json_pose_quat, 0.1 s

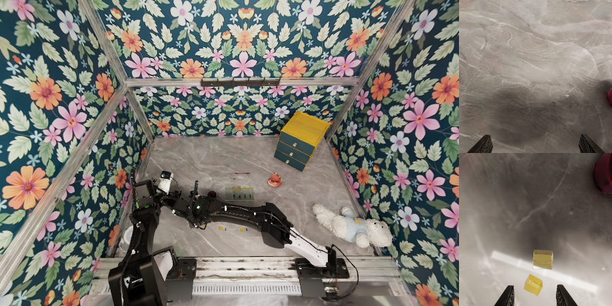R 191 199 56, 28 13 -95, 33 -94 -3, 34. L 295 329 125, 73 -20 -66, -26 -97 1, 70. Camera -113 62 906, 63 0 -78, 0 -100 -1
{"right": {"position": [0.191, 0.199, 0.056], "rotation": [0.042, -0.975, -0.161, -0.149], "gripper": 0.034}, "left": {"position": [0.295, 0.329, 0.125], "rotation": [0.059, 0.902, -0.116, 0.411], "gripper": 0.070}}

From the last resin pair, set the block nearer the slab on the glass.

{"right": {"position": [0.203, 0.195, 0.046], "rotation": [0.028, -0.975, -0.142, -0.168]}}
